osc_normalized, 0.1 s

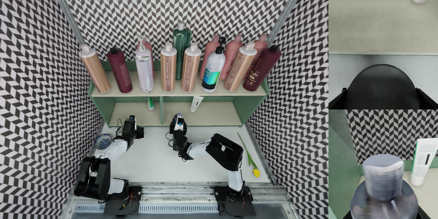R 389 -15 171, 100 -8 -1, -8 -100 -5, 58. L 358 273 93, 69 1 -72, 2 -100 1, 85. Camera -110 65 899, 63 1 -78, 0 -100 -1

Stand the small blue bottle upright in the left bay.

[-0.001, 0.091, -0.002, 0.000, 0.000, 0.000, 0.64, 0.001, 0.078, -0.001, 0.006, -0.001, 0.019, 0.06]
